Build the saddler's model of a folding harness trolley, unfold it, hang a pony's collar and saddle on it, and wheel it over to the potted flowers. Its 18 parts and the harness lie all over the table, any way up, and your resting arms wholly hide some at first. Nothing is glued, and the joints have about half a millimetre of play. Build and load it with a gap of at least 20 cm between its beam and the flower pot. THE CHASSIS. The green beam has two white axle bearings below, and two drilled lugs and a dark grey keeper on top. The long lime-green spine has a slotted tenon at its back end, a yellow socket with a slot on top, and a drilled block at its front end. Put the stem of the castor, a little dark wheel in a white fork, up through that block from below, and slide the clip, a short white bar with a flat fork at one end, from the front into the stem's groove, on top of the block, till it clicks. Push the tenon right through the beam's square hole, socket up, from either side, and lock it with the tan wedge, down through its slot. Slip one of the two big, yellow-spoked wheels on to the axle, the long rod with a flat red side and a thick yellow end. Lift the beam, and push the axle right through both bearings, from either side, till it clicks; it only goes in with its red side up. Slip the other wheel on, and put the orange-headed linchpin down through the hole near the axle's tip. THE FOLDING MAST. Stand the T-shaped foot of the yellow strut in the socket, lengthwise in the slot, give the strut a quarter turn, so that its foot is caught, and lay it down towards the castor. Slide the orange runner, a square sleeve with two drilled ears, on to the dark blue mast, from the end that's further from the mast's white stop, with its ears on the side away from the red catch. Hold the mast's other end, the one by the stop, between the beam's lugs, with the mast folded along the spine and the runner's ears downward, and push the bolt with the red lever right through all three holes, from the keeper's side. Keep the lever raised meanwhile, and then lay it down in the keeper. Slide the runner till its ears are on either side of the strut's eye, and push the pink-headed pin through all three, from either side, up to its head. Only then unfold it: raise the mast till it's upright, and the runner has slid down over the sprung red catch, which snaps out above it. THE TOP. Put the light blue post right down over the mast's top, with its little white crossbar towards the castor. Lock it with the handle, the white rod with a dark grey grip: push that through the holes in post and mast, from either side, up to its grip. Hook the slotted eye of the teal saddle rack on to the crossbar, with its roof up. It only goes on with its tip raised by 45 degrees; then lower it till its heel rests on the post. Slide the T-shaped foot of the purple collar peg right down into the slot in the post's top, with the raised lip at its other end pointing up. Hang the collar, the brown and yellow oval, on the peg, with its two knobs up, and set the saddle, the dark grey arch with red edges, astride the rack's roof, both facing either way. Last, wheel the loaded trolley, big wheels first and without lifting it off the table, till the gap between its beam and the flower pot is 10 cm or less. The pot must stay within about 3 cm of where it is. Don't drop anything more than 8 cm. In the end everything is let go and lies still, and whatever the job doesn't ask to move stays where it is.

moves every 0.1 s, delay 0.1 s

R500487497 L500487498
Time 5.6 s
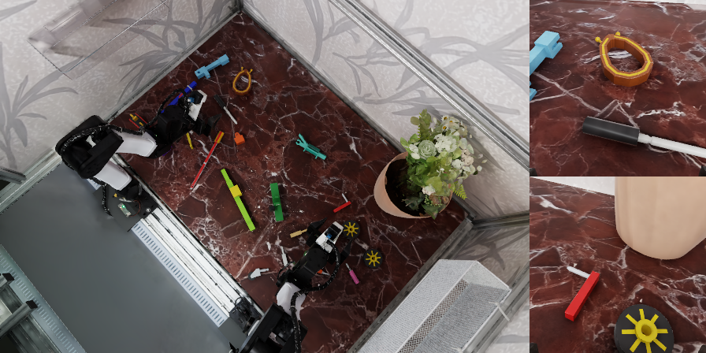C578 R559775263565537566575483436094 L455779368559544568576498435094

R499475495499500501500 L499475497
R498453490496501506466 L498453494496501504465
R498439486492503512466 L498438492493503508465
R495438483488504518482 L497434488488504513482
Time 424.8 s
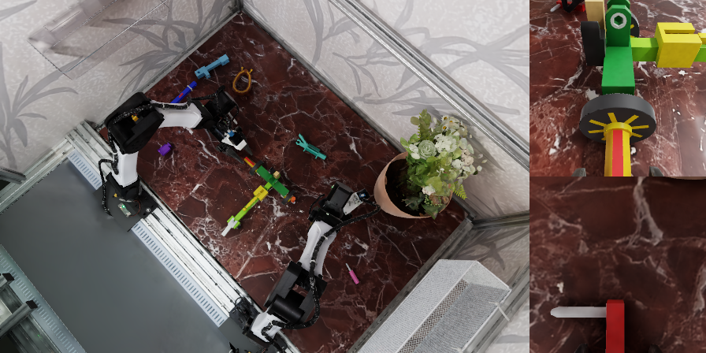C578 R566791282544586524547501412034 L487782322567539436431499428036

hold
hold
hold
R499500500499499500466
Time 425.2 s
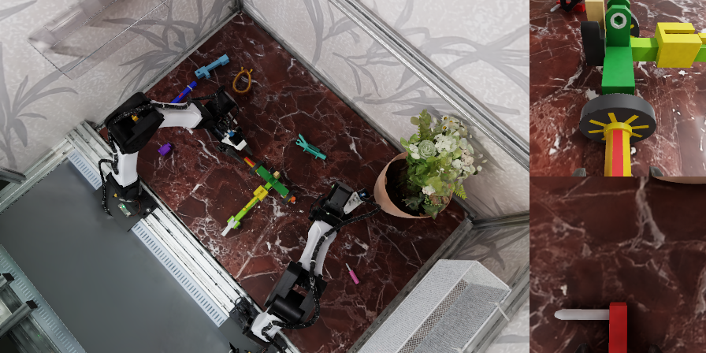C578 R566791283544586525547501412034 L487782322567539436431499428036

R499500500499499500466
R499500500499500500486
R499502498499500501492
R499501498499500501492
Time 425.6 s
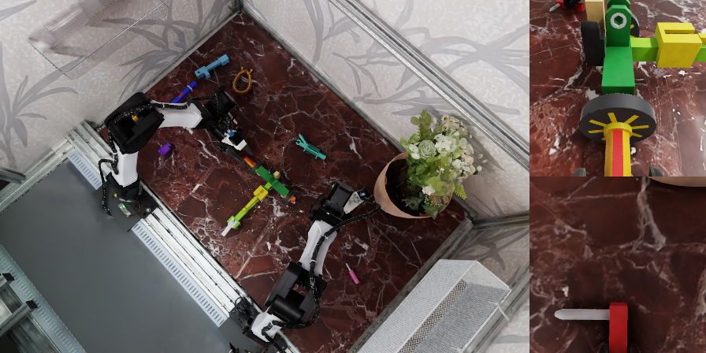C578 R566791283544586525548501412009 L487782322567539436431499428036

R500500498500500501492
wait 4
R500495500 L495496503503498502500
R500490500 L492491505506497504500
R500485500 L482481510510493507500
R501480500 L473474513513491510500
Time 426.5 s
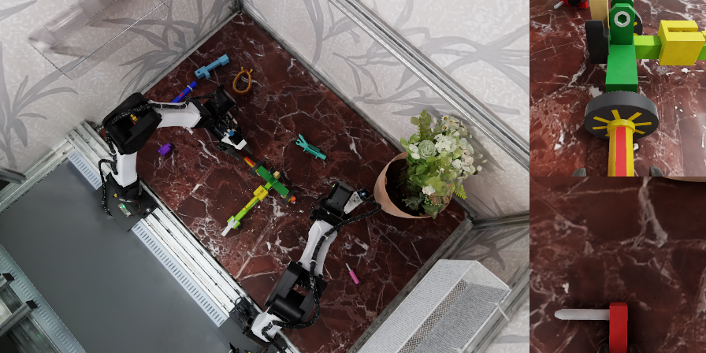C578 R566791283543587524548501412009 L487781324567542439433501426036

R502481500 L475482509510493509500
R503479500501498497492 L472487508509493511500
R503477500501495497492 L467492507508493514500
R504476501501494496492 L468493506507493514500
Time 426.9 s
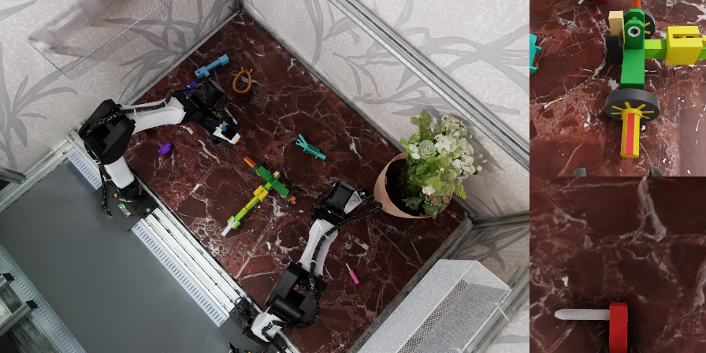C578 R565790282541589522549499413009 L481771329570552451439508421036

R503469500501490496492 L465486508509493513500
R501464500500486496492 L464485508510492514500
R500464500500486496492 L467487508509493513500
R497463500499484496492 L467482510510493512500
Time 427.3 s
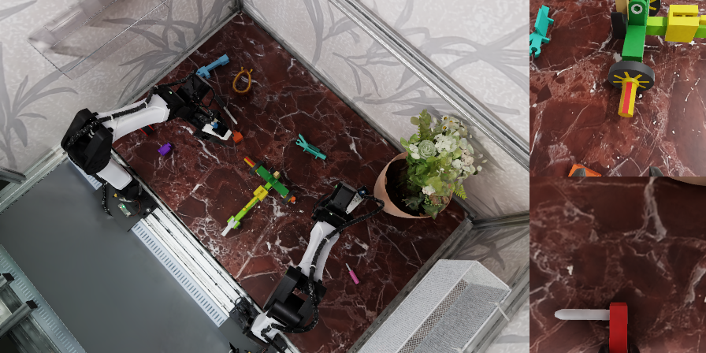C578 R564787281539589524558497418009 L472765333568563463445510417036

R493465498498482497492 L466481512511492513500
R492469497498484497492 L468484510509493512500
R489468497498482497492 L466482510510492513500
R485467498498480497492 L464482511510492514500
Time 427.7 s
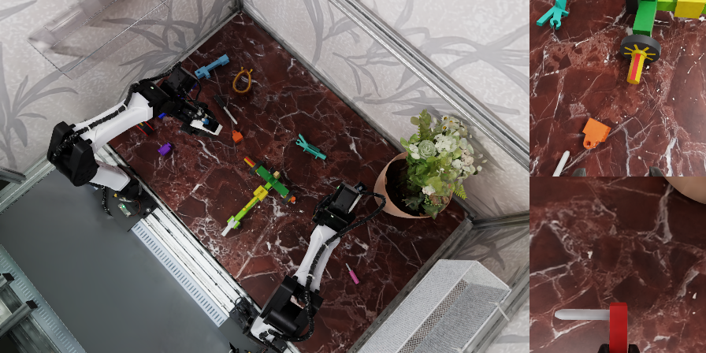C578 R562781280535590526570494429009 L464758337565573477452516414036

R487470500499482497492 L468485509509493512500
R483469500499481497492 L466483510510492513500
R481469500498479497492 L464483510510491514500
R483473501499483497492 L470487509508493512500
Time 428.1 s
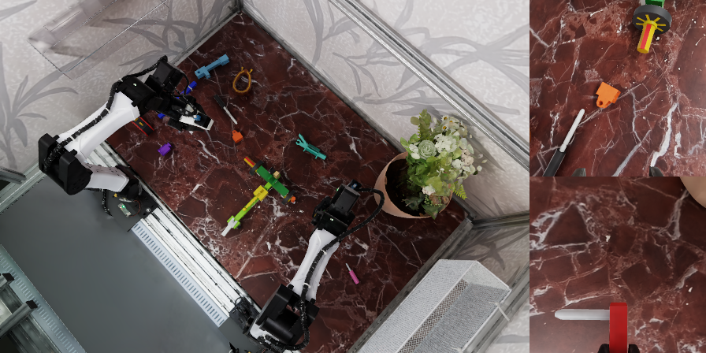C578 R559776278530591528581491442009 L455751341559580491458521412036

R478472502499480497492 L468485510510491513500
R473472503499477497492 L466485511511490515500
R467471502498474497492 L465485511512489516500
R465470503498473496492 L467485511513488516500
